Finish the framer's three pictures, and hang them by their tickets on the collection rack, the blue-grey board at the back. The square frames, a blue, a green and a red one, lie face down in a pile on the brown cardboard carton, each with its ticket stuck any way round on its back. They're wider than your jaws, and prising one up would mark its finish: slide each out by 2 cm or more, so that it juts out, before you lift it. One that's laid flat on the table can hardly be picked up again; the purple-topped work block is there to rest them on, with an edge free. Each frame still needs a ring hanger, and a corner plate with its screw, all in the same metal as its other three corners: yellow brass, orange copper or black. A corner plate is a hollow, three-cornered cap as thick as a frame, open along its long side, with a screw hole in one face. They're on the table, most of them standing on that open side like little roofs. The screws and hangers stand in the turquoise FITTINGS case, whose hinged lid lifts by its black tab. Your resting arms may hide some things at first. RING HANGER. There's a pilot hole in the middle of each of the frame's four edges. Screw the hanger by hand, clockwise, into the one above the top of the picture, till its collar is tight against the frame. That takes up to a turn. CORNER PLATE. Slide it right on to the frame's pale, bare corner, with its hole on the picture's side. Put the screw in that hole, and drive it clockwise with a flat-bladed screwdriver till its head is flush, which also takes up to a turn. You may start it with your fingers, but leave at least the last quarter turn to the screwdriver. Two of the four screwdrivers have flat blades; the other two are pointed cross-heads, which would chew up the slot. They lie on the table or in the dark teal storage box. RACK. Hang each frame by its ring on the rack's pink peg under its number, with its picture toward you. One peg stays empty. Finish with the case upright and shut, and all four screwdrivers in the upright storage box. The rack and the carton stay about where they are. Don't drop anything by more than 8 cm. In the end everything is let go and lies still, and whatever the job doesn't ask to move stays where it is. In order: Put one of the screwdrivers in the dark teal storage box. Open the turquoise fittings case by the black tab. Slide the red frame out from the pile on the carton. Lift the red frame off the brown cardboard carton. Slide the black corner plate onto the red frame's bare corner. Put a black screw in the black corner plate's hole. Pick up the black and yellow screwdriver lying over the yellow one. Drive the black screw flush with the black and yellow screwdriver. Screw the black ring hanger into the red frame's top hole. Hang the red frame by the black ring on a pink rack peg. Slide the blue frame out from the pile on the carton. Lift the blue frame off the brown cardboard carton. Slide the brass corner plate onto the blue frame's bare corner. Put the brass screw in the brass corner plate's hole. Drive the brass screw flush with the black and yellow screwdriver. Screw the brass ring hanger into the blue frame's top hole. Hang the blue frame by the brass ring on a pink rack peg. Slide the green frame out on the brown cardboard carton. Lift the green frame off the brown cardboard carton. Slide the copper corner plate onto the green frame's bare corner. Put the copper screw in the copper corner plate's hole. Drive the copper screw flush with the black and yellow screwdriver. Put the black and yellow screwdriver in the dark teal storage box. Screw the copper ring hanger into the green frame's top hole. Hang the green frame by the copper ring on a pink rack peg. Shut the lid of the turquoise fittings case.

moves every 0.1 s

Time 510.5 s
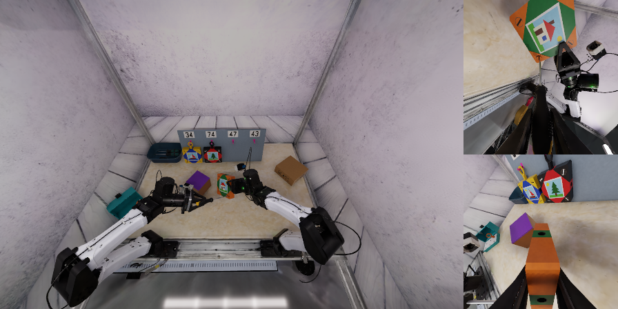C549 R498686360434552554575549544030 L468676327591539513531414542025

L500503500
hold
hold
hold
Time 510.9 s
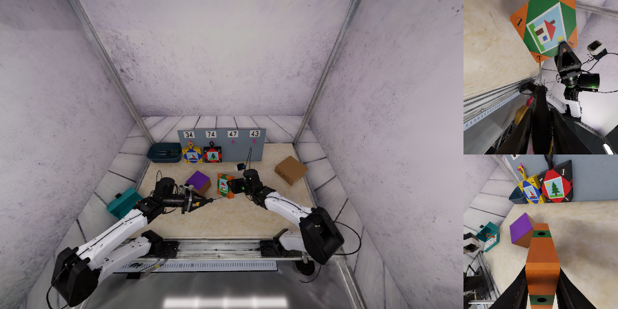C549 R498686360434552554575549544030 L468677327591539513530414541025

hold
L500501502
L501501503499500501490
L502502504
L503500505498500501490
L503497505
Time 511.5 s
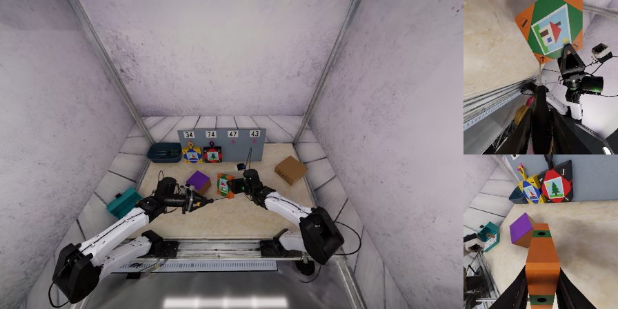C549 R498686360434552554575549544030 L469679328591541512532416544025

L504495506500501500490
L503492505
L503490505
L502489503
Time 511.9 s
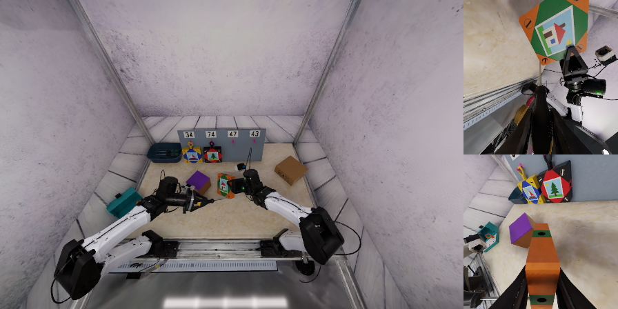C549 R498686360434553554575549544030 L469680329590542511533417546025

L502489503
L502489503
L502489503
L501491502
L501496501
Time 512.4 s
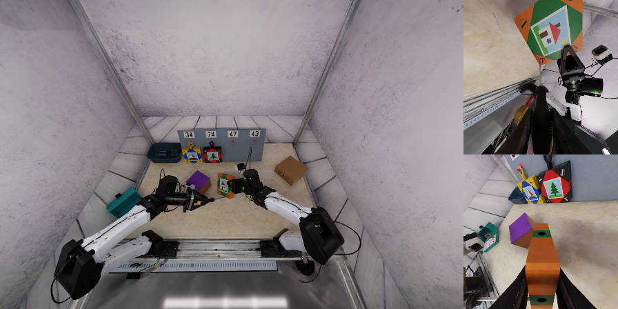C549 R498686360435553554576549544030 L469678329590541511533417544025

L501496501
L501496501
L500497500
L500497500
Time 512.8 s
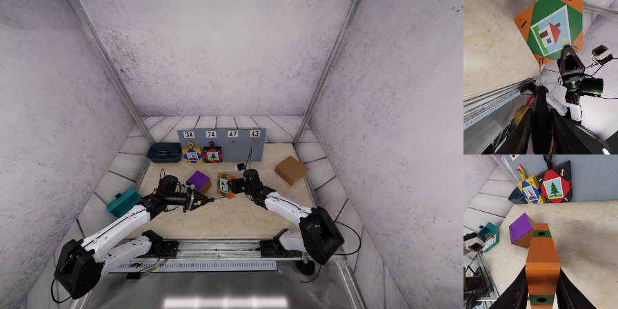C549 R498686360434553554575549544030 L470678329590542511533417544025

L500497500
L501497500
L501497500
L501497500
L500497500
L500497500
L500497500
L499496498
L496495497
L496495496
L497493498
R502501501 L499492499
